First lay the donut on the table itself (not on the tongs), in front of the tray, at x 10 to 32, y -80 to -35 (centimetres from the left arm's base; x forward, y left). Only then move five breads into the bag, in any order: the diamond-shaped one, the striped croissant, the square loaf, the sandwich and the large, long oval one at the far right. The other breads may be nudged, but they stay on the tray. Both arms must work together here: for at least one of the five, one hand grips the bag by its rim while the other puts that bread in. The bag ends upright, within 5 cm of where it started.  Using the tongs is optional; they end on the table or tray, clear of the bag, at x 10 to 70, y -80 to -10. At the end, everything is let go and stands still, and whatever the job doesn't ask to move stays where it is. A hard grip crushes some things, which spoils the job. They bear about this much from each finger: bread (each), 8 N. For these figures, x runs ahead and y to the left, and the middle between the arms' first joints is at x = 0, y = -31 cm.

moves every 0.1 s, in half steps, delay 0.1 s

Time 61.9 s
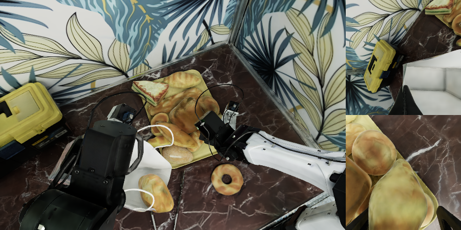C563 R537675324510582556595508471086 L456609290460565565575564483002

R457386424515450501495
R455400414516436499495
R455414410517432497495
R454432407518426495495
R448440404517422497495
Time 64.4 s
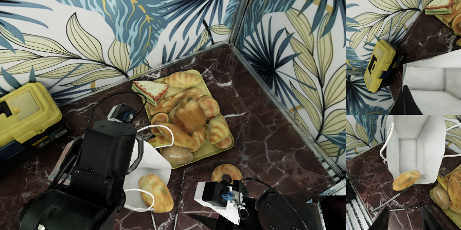C563 R508621261416551521528507596042 L456609290460565565575564483002

R492492494500496504495
R495496496500498500495
R498502499500500500495
R500504500499502497495
R501506503501502498495
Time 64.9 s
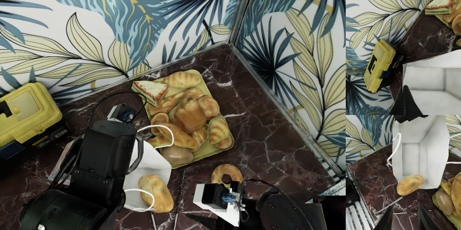C563 R507619260414548518525507597033 L456609290460565565575564483002

R501506503501502498495
R503504504499502497495
R502504501498502499495
R502504501498502499495
R502504501499502497495
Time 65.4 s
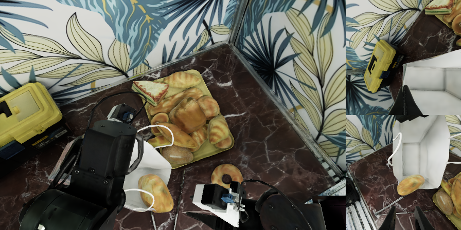C563 R507619260414548518525507597024 L456609290460565565575564483002

R502504501501500498495
R502504501501500498495
R504502502500500500495
R502504501500500500495
R502502501500500500495
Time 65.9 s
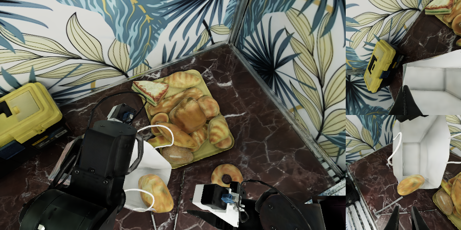C563 R507619260415549518525507597015 L456609290460565565575564483002

R502502501
R504502502
R502504501
R502504501
R502506501
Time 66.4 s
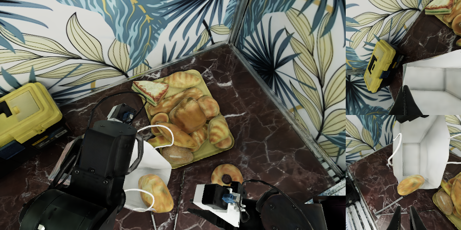C563 R507619260414548518525507597011 L456609290460565565575564483002

R500506500
R500506500
hold
hold
hold
